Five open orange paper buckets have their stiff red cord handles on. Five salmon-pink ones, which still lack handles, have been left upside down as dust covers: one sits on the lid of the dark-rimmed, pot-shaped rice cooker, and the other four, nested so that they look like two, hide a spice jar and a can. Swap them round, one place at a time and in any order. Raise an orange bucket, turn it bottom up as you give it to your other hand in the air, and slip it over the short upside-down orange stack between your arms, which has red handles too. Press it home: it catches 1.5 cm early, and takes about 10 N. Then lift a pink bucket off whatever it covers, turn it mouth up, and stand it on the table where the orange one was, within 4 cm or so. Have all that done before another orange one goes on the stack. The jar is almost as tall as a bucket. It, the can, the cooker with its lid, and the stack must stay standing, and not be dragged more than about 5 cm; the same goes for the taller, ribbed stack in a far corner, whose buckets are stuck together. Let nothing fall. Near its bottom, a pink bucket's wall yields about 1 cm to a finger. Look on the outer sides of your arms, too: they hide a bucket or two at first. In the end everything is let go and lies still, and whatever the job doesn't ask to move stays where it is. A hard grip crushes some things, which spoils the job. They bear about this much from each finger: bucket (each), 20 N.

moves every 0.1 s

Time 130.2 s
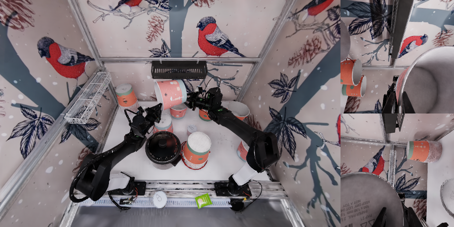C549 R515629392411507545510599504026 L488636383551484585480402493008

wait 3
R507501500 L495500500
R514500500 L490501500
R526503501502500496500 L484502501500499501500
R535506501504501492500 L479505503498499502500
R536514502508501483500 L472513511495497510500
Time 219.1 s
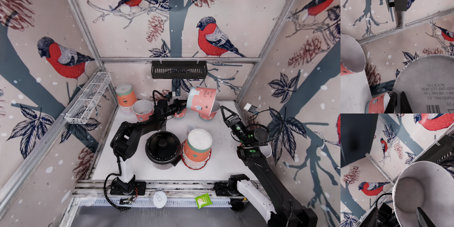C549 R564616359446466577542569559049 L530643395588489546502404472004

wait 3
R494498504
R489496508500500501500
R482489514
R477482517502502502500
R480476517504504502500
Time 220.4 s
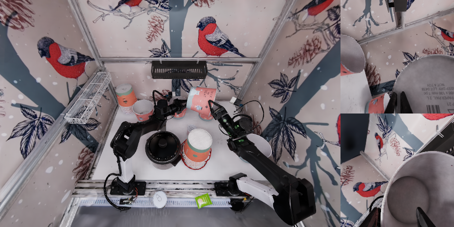C549 R552617370446470579542572556049 L530642396588489546502404472004

R501480497506502502500
R501481496505501502500
R500482496505501502500
R500482496505501502500
R500485496504501501500
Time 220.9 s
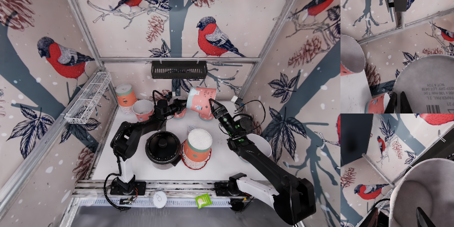C549 R552613370448467578542570558049 L530642396588489546502404472004

R500491498
R500497499
hold
hold
hold
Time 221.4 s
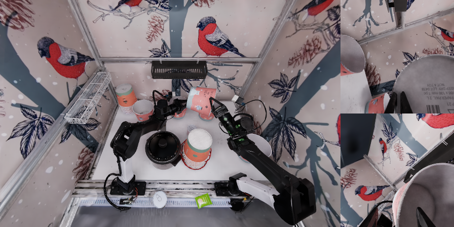C549 R552612370448465578542569558049 L530642396588489546502404472004

R500501499500499500460
R500501499500499500460
R500501499500499500478
hold
hold
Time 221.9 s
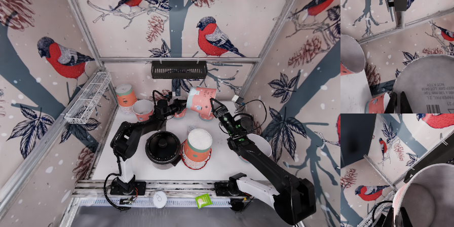C549 R552612370448465578542569559007 L530642395588489546502404472004

hold
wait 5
L500500500500500500524
L500500500500500500524
L500500500500500500514
R499503502
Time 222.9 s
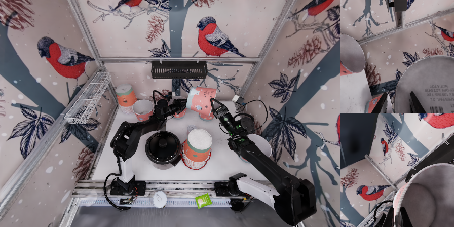C549 R552611369448464578541569560007 L530642395588489546502404472027

R500504502
R500503502
R504503502 L495500500
R509501502 L489501500
R515501503499501499500 L477502498
R517500502498502498500 L465504497
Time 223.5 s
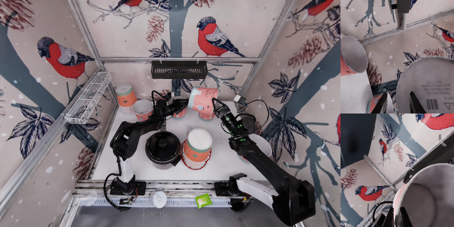C549 R555612370449465578542569559007 L527645397588491547504404474027

R522504505496504491500 L465500494
R526508510493507485500 L473489489503502498500
R533514521489511477500 L487481486505503497500
R535517527487513471500 L494482486505503497500
R537525532485514466500 L497485489504503497500
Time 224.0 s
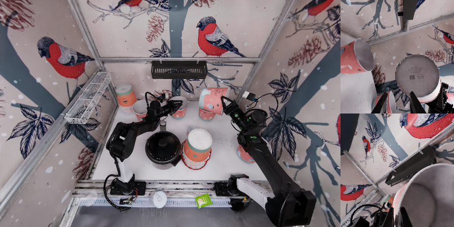C549 R569613376455482587563563545007 L519647397587491548505404474027

R538536536482514463500 L497488491503502498500
R540545537479513462500 L497488491502502498500
R543546536479512461500 L497489492502501498500
R545546534479511460500 L497489493
R546545533479510460500 L498491496
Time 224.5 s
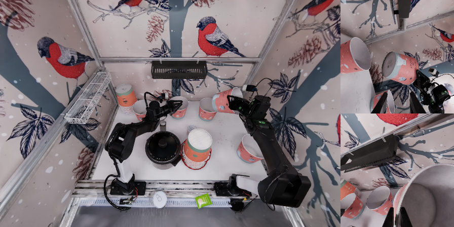C549 R585627391470520593591537521007 L519644395588489546503404472027

R547549533477509460500 L499496498
R549552533476508461500 L499501500
R546560534475506463500 L499503501
R542565535475504465500 L499502501
R534572536475502470500
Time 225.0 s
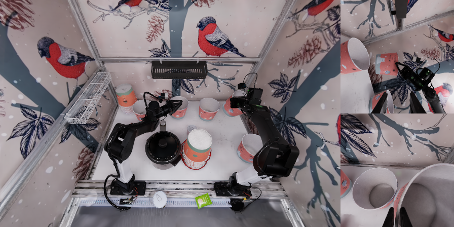C549 R601649407493555583600501508007 L518644394588488546502404472027

R529573536477500474500
R525571530480500480500
R522566525483500484500
R516550515489500489500
R511536510494500492500
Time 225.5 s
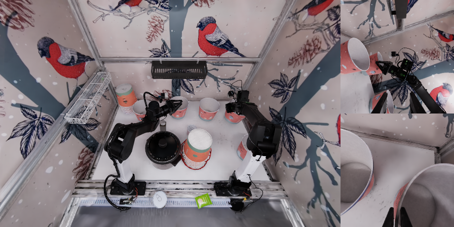C549 R609677417503575566598486511007 L518644394588488546502404472027

R507520506499500494500
R506516505501500495500
R505514503500500496500
R504510503499500497500
R504506503499500497500
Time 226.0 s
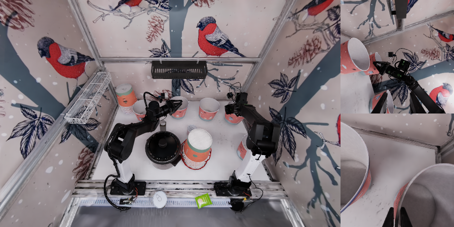C549 R609681418505574567598483511007 L518644394588488546502404472027

R504507503499500497500
R504507502499500497500
R504507502498501497500
R504507501
R503504500
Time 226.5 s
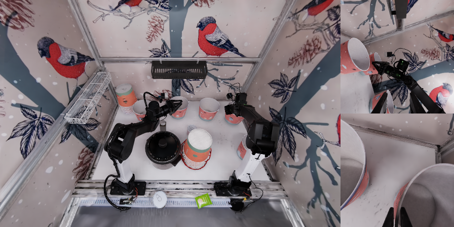C549 R610683418506575566598482512007 L518644394588488546502404472027

hold
R500497500
R500497500
R499497500
R499497501
R499497500
R499497500
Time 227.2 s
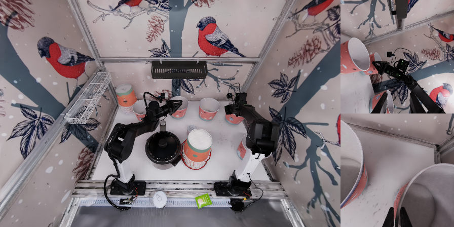C549 R610683419507575566598481511007 L518644394588488546502404472027

hold
hold
hold
hold
hold
R500498501501500500520 L500500500500500500540
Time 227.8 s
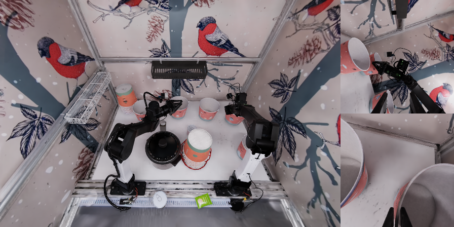C549 R610683418507575566598481511011 L518644394588488546502404472036

R500498501501500500520 L500500500500500500540
R500499501501500500512 L500500500500500500540
L500500500500500500526
L500500500500500500516
hold
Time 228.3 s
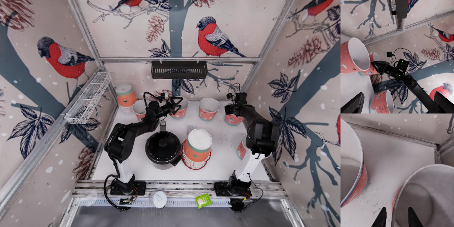C549 R610683418507575566598481511027 L518644394588488546502404472090

hold
hold
hold
hold
hold
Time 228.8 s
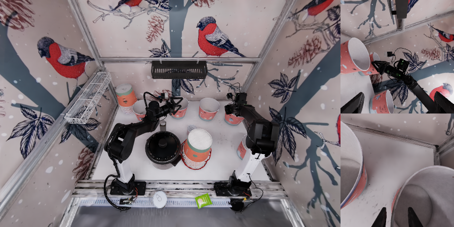C549 R610682419507574567597481511027 L518644394588488546502404472090

R499495497
R499489494
R498474489
R498459483
R498444480
R497440477
R497446475
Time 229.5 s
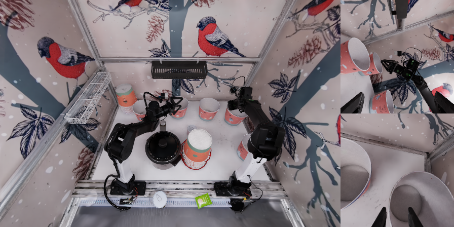C549 R610665415508571570597479510027 L518644394588488546502404472090

R497455473495500501500
R497471475494500501540
R497482478493500501540
R498495481494500501540
R499499487495500501525
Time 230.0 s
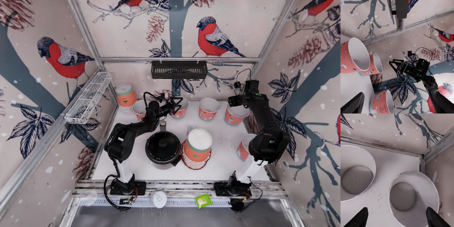C549 R609653411508573568597480510082 L518644394588488546502404472090

R499501490496500501515
R499499492
R500498493
R500497494
R500497496
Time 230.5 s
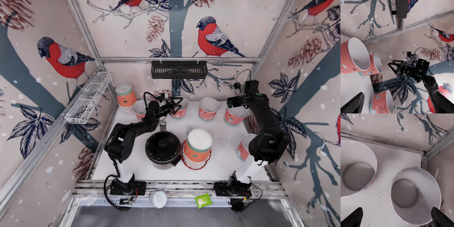C549 R609654409507575566598481511090 L518644394588488546502404472090

R500496497
R500496498
R500497499
hold
hold
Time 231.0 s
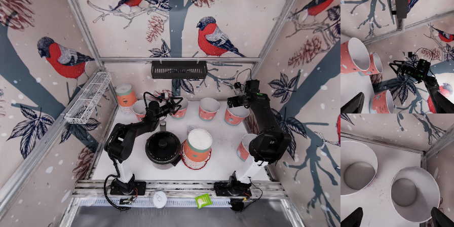C549 R609653408507575566598481511090 L518644394588488546502404472090

hold
hold
hold
hold
hold
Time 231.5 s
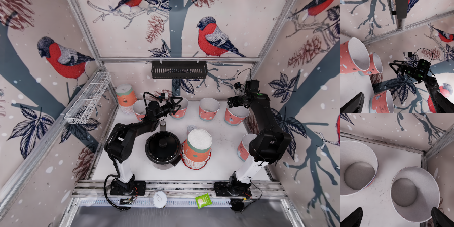C549 R609653408507575566598481511090 L518644394588488546502404472090

hold
hold
hold
hold
hold
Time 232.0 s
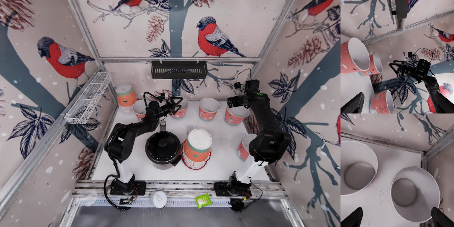C549 R609653408507575566598481511090 L518644394588488546502404472090

done
